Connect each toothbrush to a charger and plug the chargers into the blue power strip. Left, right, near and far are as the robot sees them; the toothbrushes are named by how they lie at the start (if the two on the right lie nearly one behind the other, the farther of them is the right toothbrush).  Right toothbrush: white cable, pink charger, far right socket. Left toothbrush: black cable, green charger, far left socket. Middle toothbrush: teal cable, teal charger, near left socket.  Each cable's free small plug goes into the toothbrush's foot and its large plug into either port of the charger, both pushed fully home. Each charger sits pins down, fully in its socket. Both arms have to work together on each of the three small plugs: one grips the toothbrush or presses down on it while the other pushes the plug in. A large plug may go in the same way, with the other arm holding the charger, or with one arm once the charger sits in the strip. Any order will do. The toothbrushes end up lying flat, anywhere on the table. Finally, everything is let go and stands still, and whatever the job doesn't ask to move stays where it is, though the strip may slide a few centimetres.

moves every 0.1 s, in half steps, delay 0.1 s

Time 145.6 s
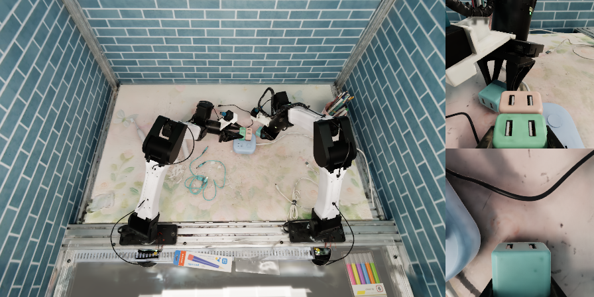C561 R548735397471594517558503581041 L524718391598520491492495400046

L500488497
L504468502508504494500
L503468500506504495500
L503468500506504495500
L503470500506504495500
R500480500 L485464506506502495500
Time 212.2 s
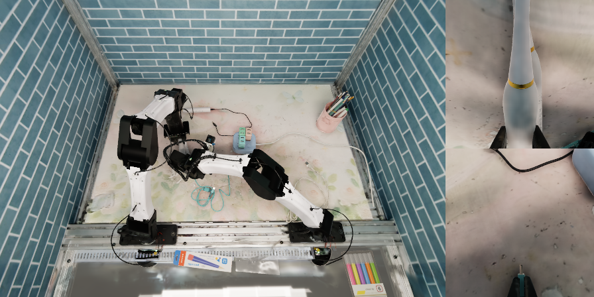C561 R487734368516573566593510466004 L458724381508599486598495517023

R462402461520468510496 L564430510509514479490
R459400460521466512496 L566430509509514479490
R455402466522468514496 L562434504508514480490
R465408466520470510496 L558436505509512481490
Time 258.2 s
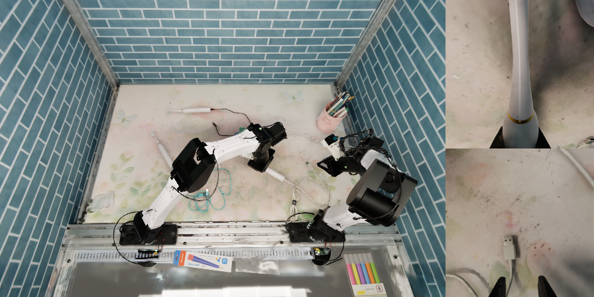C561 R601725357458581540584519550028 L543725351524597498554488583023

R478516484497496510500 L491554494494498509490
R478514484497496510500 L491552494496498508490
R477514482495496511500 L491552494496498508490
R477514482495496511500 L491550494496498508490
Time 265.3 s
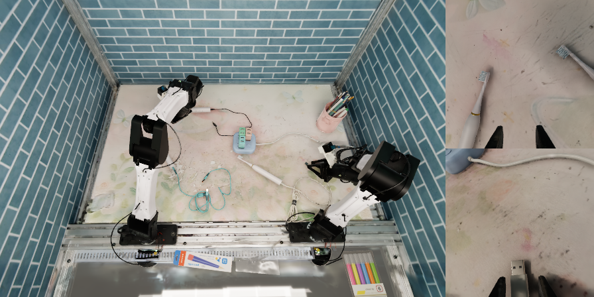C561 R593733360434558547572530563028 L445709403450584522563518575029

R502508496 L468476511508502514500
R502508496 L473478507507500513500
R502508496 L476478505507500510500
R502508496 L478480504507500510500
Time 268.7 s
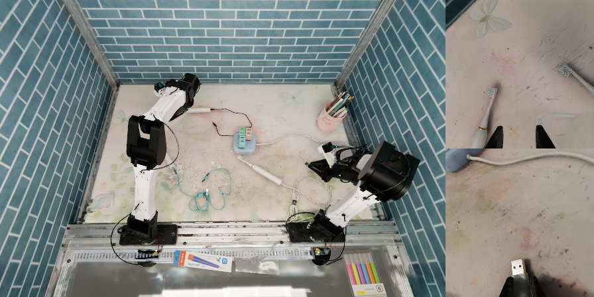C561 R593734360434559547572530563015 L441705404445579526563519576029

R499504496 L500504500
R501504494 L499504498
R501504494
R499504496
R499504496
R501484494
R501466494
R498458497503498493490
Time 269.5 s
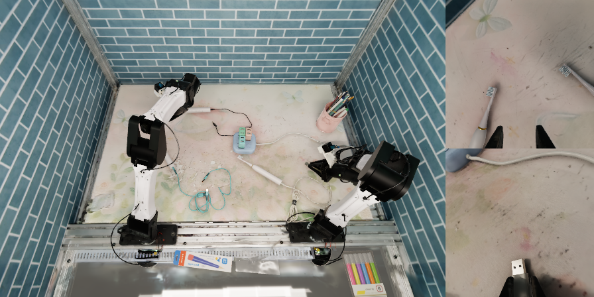C561 R593734360435560546572529563015 L441705405445579526563519576029

R494452502507496490490
R484450512522490482490
R476450518530486473490
R466450525535484470490
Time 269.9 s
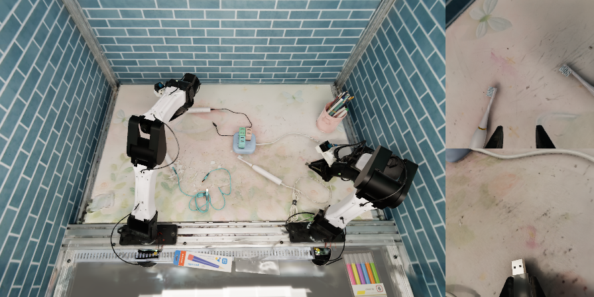C561 R592731358440567544572522566015 L441705405445579526563519576029

R464448536539484465490
R463444544540484464490
R461442548539484462490
R461440548538484463490
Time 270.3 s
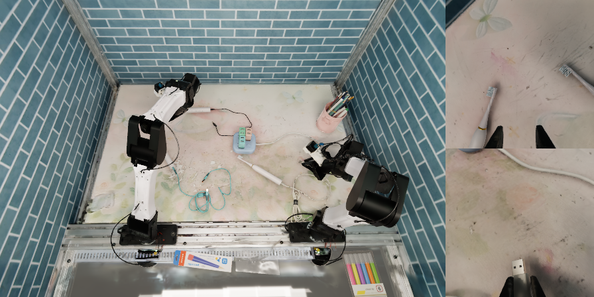C561 R584728360448573545565499576015 L441706404445579526563519576029

R459440549538484463490
R459442546535484463490
R458442545534484461490
R458440545534484461490
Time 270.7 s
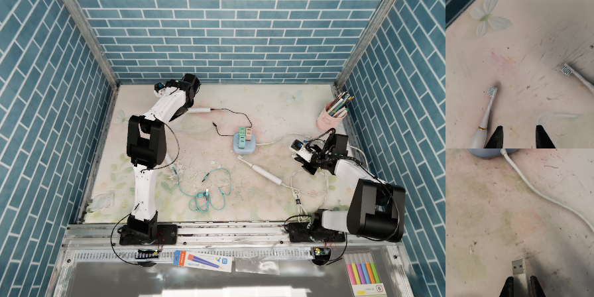C561 R576724364459577548551476583015 L441706404445579526563519576029

R460434551534484461490
R460426558535482460490
R458420562535480460490
R455426557532478459490
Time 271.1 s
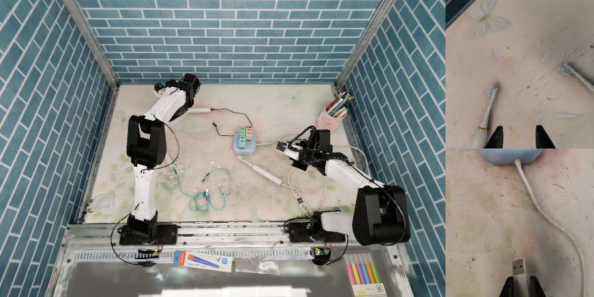C561 R568720368471581551533459585015 L441706404445579526563519576029

R455436550527478459490
R456444544524478458490
R454444543521476458490
R453444544520476459490
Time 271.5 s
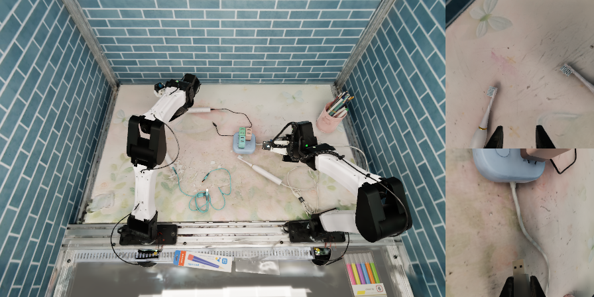C561 R560715373483582555509446583015 L441706404445579526563519576029

R452444542517474458490
R450446541514474458490
R451448538514474458490
R451450538511474457490
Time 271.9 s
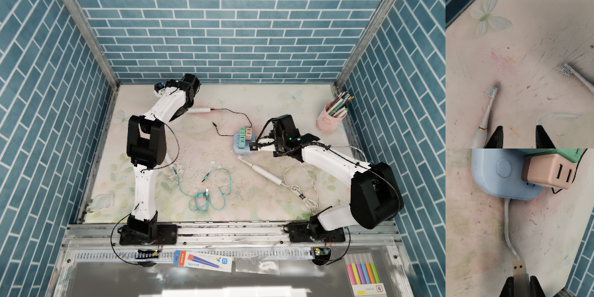C561 R552711378495582557484443581014 L441706404445579526563519576029

R451452535510472459490
R450452536507472458490
R450454533504472458490
R450456533501472457490
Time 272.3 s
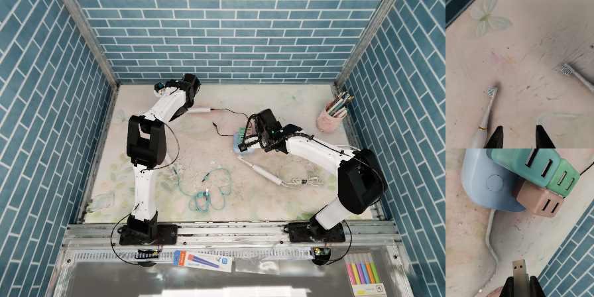C561 R544708383507581559459449575014 L441706404445579526563519576029

R452458529500472456490
R455460527497472455490
R460462524496472456490
R467466519493472456490
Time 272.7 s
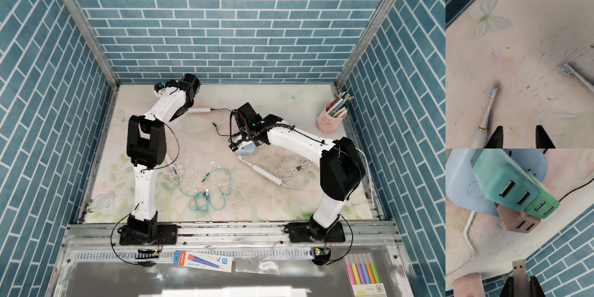C561 R535705387518578560438462569014 L441706404445579526563519576029

R476470515490472455490
R484478509489476461490
R492486506491480467490
R500496503493488480490
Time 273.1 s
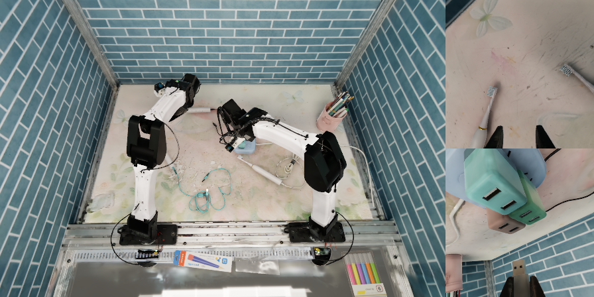C561 R530703390527575560423479561014 L441706404445579526563519576029

R501500502496492491490
R498500504
R496500505
R496506505
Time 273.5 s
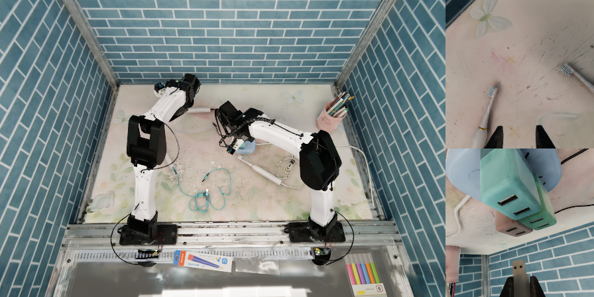C561 R530705390532574559420487559014 L441706404445579526563519576029

R496510505
R495506506
R493500507499498506490
R493494507500498507490
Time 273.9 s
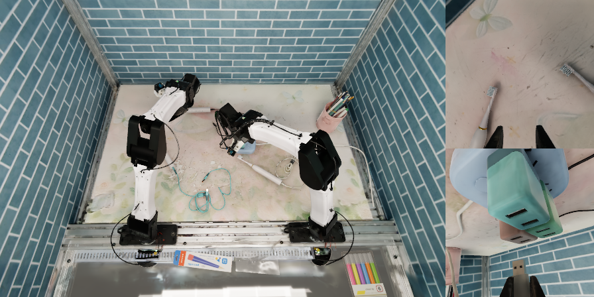C561 R531707389532574558420489559014 L441706404445579526563519576029

R493492507500498507490
R493490507502498506490
R495492506499498506490
R495492506
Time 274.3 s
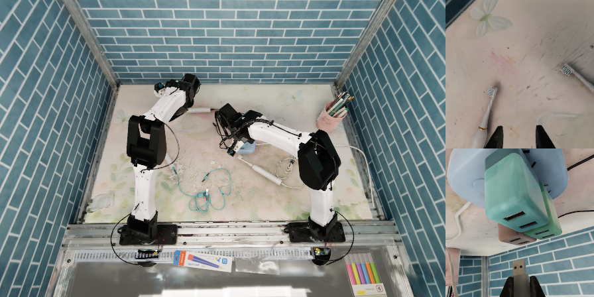C561 R531708390532574559420488558014 L441706404445579526563519576029

R494492505
R492492503
R492490503
R494492502
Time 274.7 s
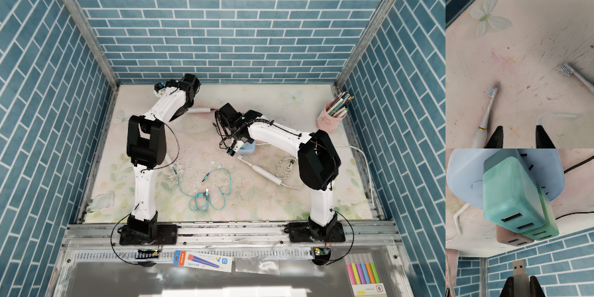C561 R530708390531575559419488558014 L441706404445579526563519575029

R498494501
hold
hold
hold
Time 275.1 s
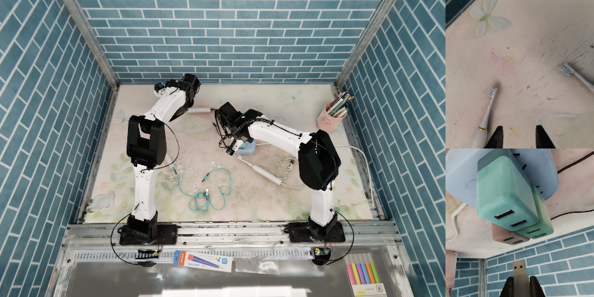C561 R529707390529575559419487557014 L441706404445579526563519575029

R502500499
R503504498
R504510495
R506516491
R508520487
R506514488
R506510491
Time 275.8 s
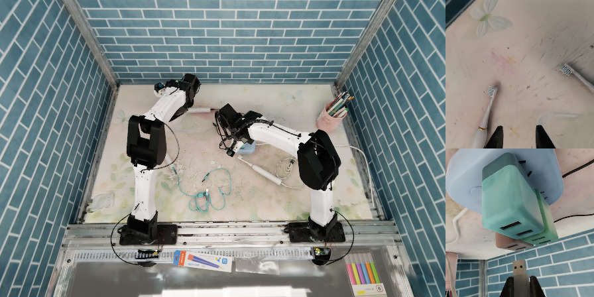C561 R530709389530576558419488557014 L441706404445579526563519575029

R504506492
R504506492
R505500494
R504496495
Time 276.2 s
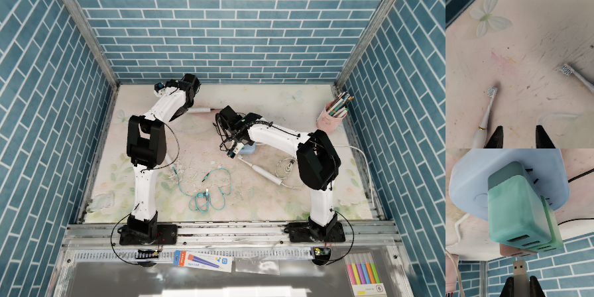C561 R530711389530576558419488557014 L441706404445579526563519575029

R504496495
R504498495
R504496495
R503494498
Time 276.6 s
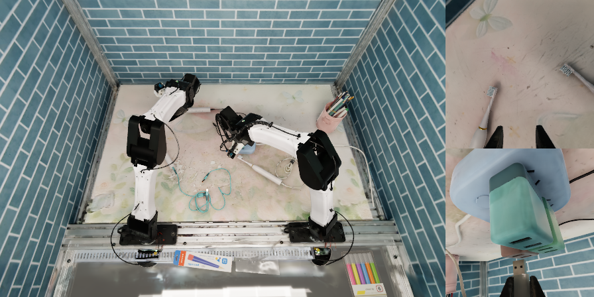C561 R530711389530576558419488557014 L441706404445579526563519575029

R502494499
hold
hold
hold
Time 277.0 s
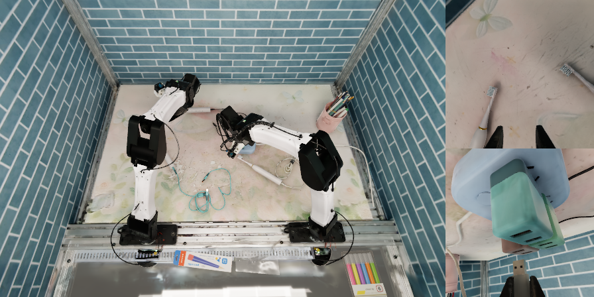C561 R531710388530575558419487558014 L441706404445579526563519575029

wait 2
R502502503499500498490
R502502503495500496490
R502502503492500496490
R497502502489500495490
R494510502489500495490
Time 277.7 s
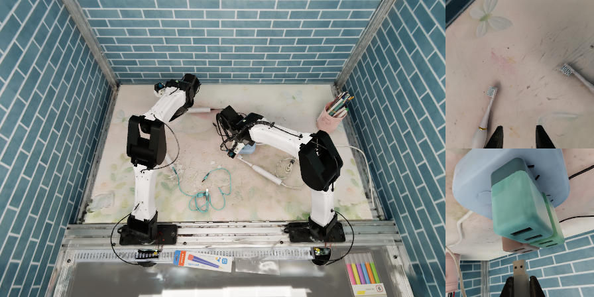C561 R530709388530576558420487558014 L441706404445579526563519575029

R496526501489500495490
R496542495489498495490
R495546494489498495490
R495546494489498495490
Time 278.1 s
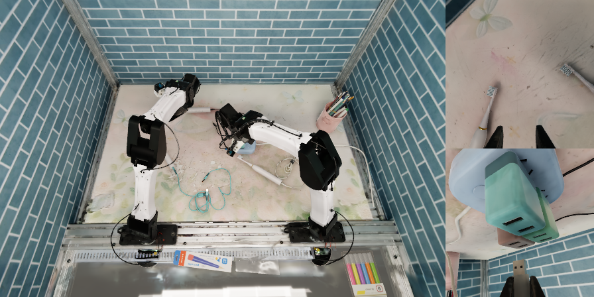C561 R530708389530576558420488558014 L441706404445579526563519575029

R495550496491498494490
R498548497492498496490
R498546497492498496490
R497550490486498495490
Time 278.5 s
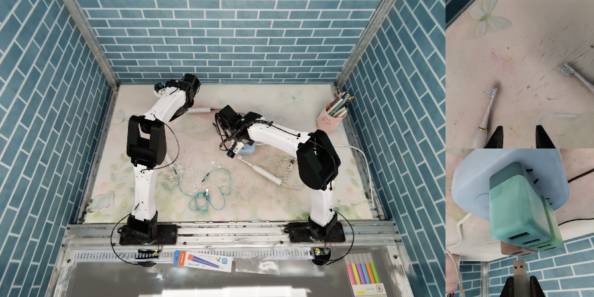C561 R530711388531576557419489558014 L441706404445579526563519575029

R497556482480496497490
R500570473474496494490
R501578467471496494490
R503570470474496494490
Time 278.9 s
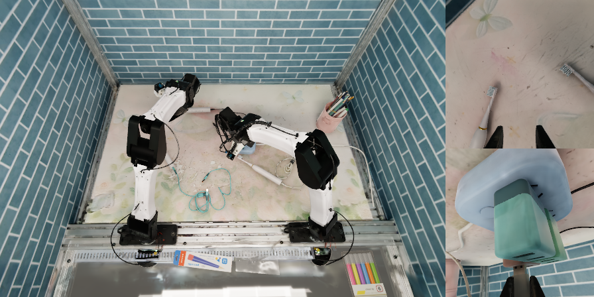C561 R530714387530578555419490558014 L441706404445579526563519575029

R505566472475498493490
R505564472475498493490
R505564472475496493490
R505564472475496493490
R503550480481498494490
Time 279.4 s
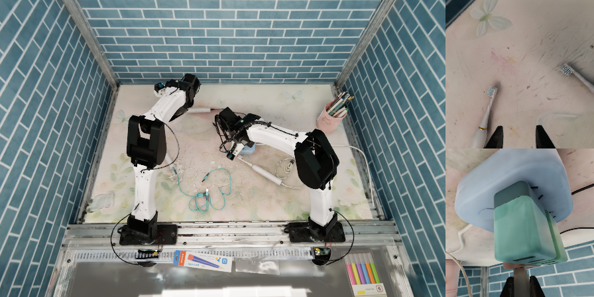C561 R530714387530578554419490558014 L441706404445579526563519575029

R501528492491498494490
R500510500498500497490
R499496508503500498490
R500498510
R499498508
R499498508
R497498507
R497498507
R497498507
R497500507
R497500507
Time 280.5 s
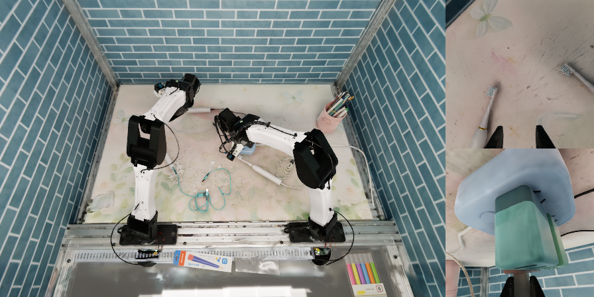C561 R530715387531578554419491558014 L441706404445579526563519575029

R497498507
R496500505
R498498504
hold
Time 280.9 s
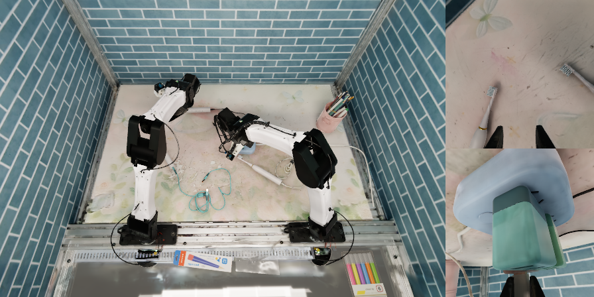C561 R529715388531578554419491558014 L441706404445579526563519575029

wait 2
R498500501500500500514
R498500501500500500511
R500500500500500500509
R498490501
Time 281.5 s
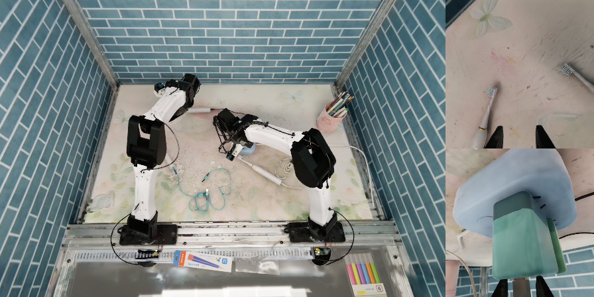C561 R529716388531578554419493558025 L441706404445579526563519575029

R498492501
R498492501
R498492501
R498492501
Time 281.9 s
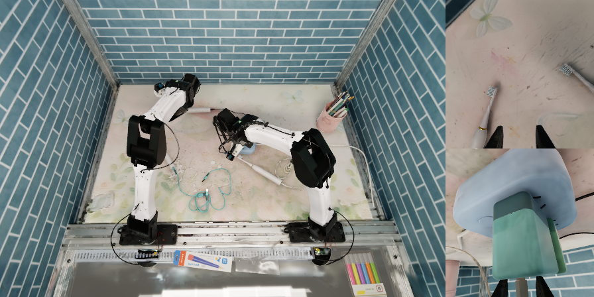C561 R529716388532578554419493558025 L441706404445579526563519575029

R493488490
R488486479
R481468467
R480452455
R481422457
R492400464504504502500
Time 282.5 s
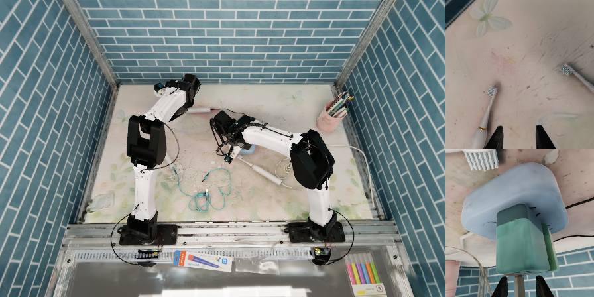C561 R526715384531579554418494557025 L441706404445579526563519575029

R503394473504506502500
R516408478505512506500
R525426477504518509500
R534448478504526519500 L516504501502504496500
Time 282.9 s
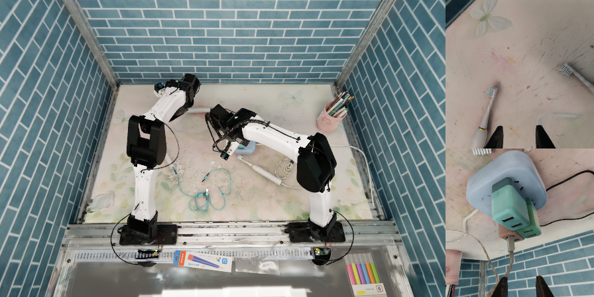C561 R524702382529579554419490558025 L441706404445579526563519575029

R538458480505532528500 L530506501506508491500
R542460482508536536500 L559512500513516483500
R552468483507538537500 L584510504521520475500
R541476488507530530500 L583498509521520475500
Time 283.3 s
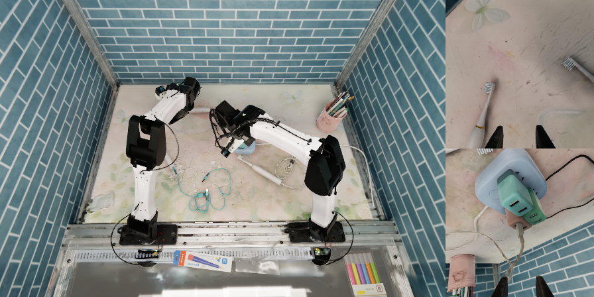C561 R527697379525582552428480567025 L443710402447581527565518574029

R535480490507530530500 L592494518526520471500
R533480491505530531500 L594500521526520471500
R533482491505528528500 L585504515523518474500
R539476492505530531500 L592504518523520471495
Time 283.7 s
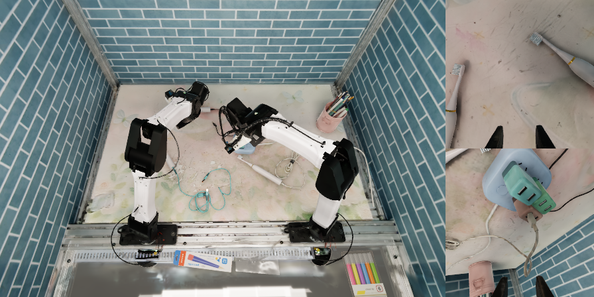C561 R533695377522584549441471575025 L455712402459583538573504569029

R539476489506532533500 L602502518527522469495
R535480490505530531500 L593498517525520470500
R536480489505530531500 L599496518527520469500
R535482490505532534500 L604494518528522467500
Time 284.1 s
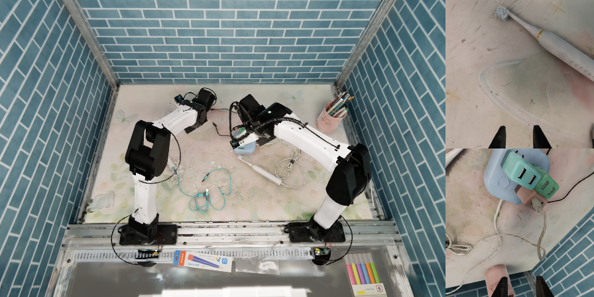C561 R539693376517587547456464582025 L466716402472584547578491562025

R533484491504530529500 L596492517525520470500
R536484492503532532500 L602492518528522467500
R537486490503534532500 L606490520529522465500
R532490489503530528500 L592488518527518469500
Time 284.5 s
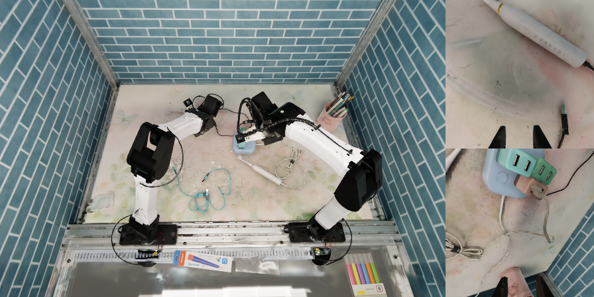C561 R544692374511589545472459587025 L478720402486582556582478553025

R535490490502532530500 L583486519525518470500
R536492489501536536500 L573488519525516472500
R545498487499540540500 L554504517518512477500
R547498486499542540500 L542512517516508484500
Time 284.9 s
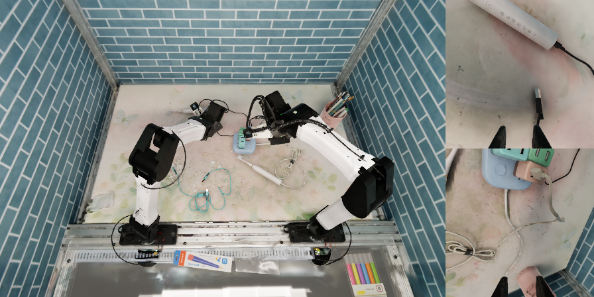C561 R551691373507590542492458591025 L486723402498578562582466545025

R542502487498542541500 L535508514512506486500
R539506486498542541500 L528508512509506491500
R538512488496544542500 L525510507505506494500
R538514488496544542500 L524510505504506495500
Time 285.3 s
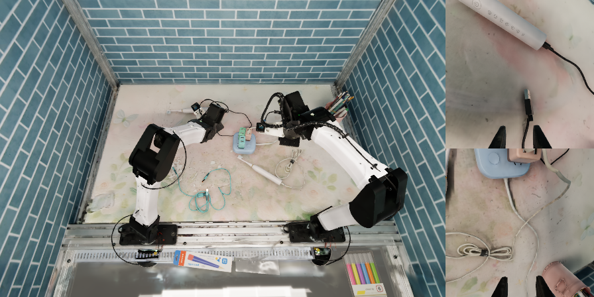C561 R559693370499592539518462591025 L488723403502575566581460543025

R537514490495542541500 L521514502502506496500
R537516490495542541500 L520514500500506497500
R536518489494542539500 L517514500
R533518488492540537500 L510508500
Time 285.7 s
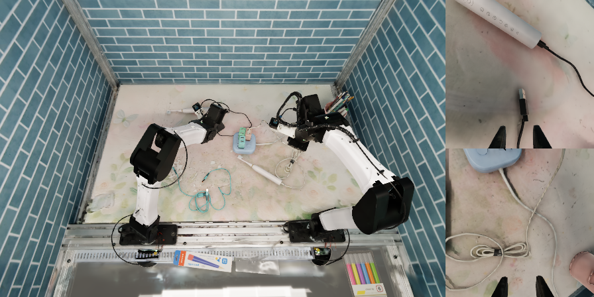C561 R568697368492593535543472586025 L490724404504574567581458541025

R519510492497530530500 L504502502
R514506495497526527500
R511506495499524526500
R515506494498526524500
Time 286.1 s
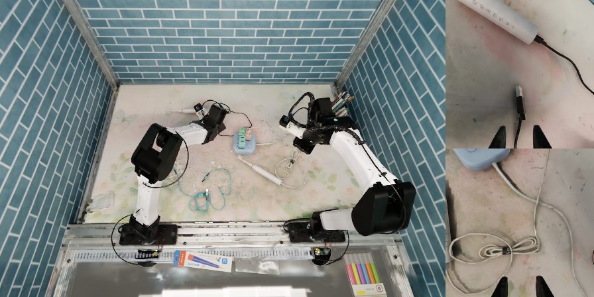C561 R572700367485594532559483579025 L491724404506574567581458540025

R511504495497522520500
R506502495497520520500
R506504495497522520500
R508508494494524522500
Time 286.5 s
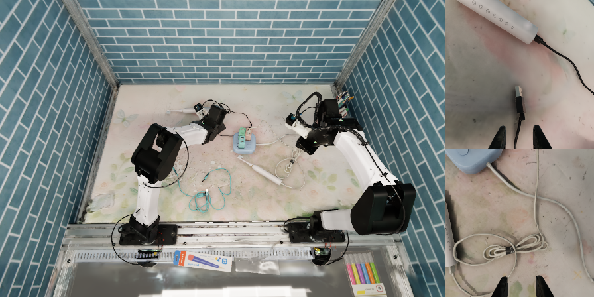C561 R575701366480593531568490573025 L491724404506574567581458540025

R505508494494522519500
R504508495494522519500
R503510493493520517500
R501508494495516514500
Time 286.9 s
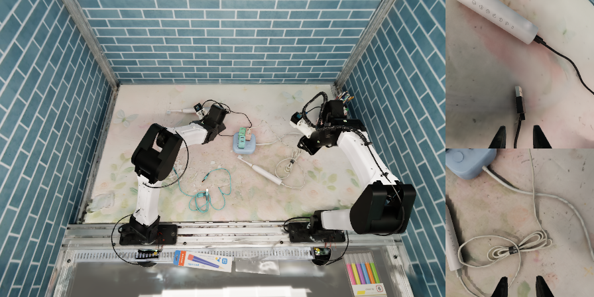C561 R576702365476592530575498566025 L491724404506574567581458540025

R499506496497510510500
R498506497497508507500
R498508497498506504500
R499508496498506504500
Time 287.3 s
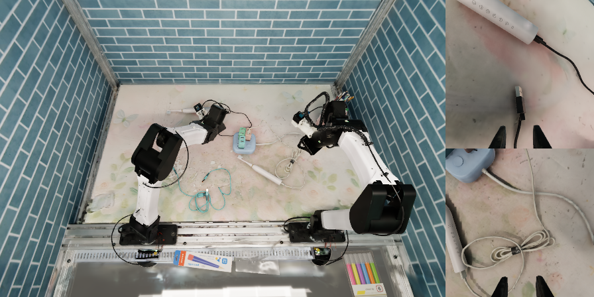C561 R576702365474592530577501564025 L491724404506574567581458540025

R499508496498506504500
R499504498
hold
R500498503
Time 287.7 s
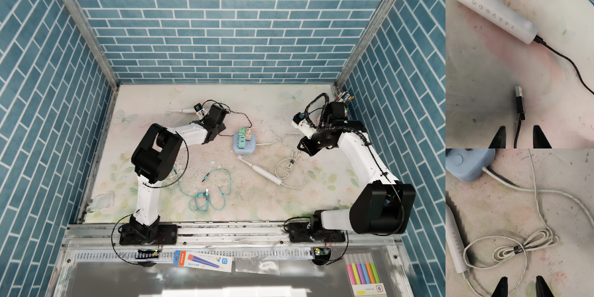C561 R576703364473592529579503562025 L491724404506574567581458540025

hold
hold
hold
hold
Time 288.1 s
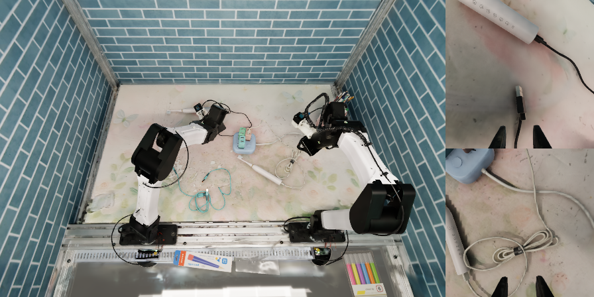C561 R576703365473592530579503561025 L491724404506574567582458540025

L497502507493496500500
L496504515486496501500
L501510526472492503500
L503512532462492502500
L497514520465492503500
